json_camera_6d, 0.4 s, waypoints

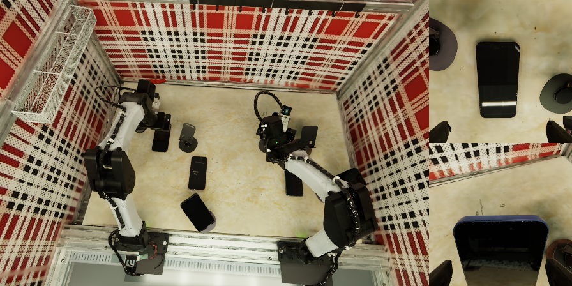R 253 -67 889, 29 -45 84, 93 33 -14, 92. L -243 -68 915, 1 26 97, 100 6 -2, 93. Camera 915, 1 -42 -91
{"right": {"position": [0.253, -0.067, 0.889], "rotation": [0.218, -0.827, -0.519, 0.932, 0.334, -0.140], "gripper": 0.092}, "left": {"position": [-0.243, -0.068, 0.915], "rotation": [0.065, -0.965, 0.255, 0.998, 0.061, -0.023], "gripper": 0.093}}

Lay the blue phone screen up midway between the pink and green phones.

{"right": {"position": [0.254, -0.067, 0.896], "rotation": [0.215, -0.837, -0.503, 0.935, 0.326, -0.143], "gripper": 0.094}, "left": {"position": [-0.243, -0.068, 0.915], "rotation": [0.064, -0.964, 0.258, 0.998, 0.060, -0.024], "gripper": 0.094}}
